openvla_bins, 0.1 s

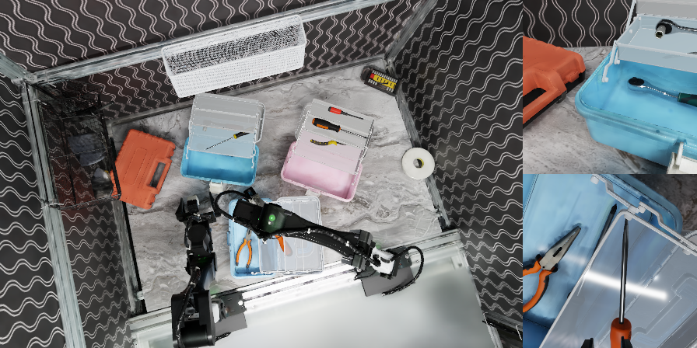R 18 156 1079, -2 17 98, 85 -52 11, 16. L -223 85 1157, -22 -84 50, 97 -22 6, 93. Camera 1246, 0 -17 -98

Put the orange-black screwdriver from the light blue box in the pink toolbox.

128 128 128 128 128 128 40 128 128 128 128 128 128 255
